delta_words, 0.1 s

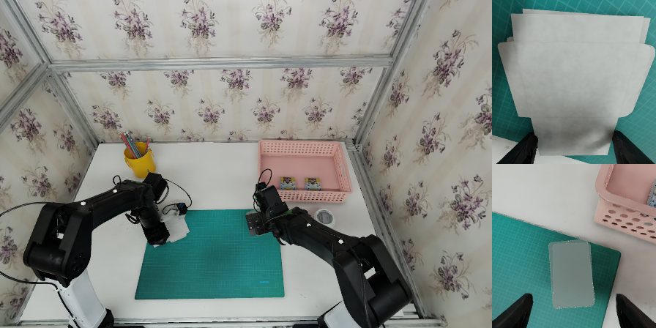R 54 810 447, -18 83 53, 95 1 30, 78. L -300 861 421, 1 100 -1, 50 -1 -87, 68. Camera 881, 0 76 64, 100 0 0

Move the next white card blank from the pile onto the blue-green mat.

R right 2 down 5 near 2 tipright 1 open 1 L tipaway 0 close 3
